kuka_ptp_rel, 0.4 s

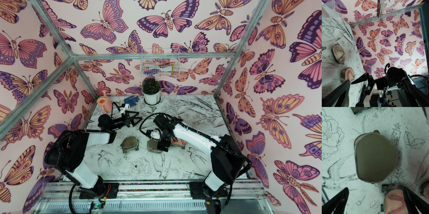R joints 43 97 72 -53 -7 -33, 240 -53 96, 6 23 -97, 97 -23 1, 95. L joints -10 102 39 74 63 -86, 358 90 217, 29 -95 10, -25 3 97, 95. Camera -49 -48 798, 64 0 -77, -1 -100 -1

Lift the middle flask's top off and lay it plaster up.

R: PTP_REL {A1 -0.05, A2 -0.22, A3 -0.23, A4 0.13, A5 -0.02, A6 -0.16}
R: GRIP(95.4)
L: GRIP(95.4)
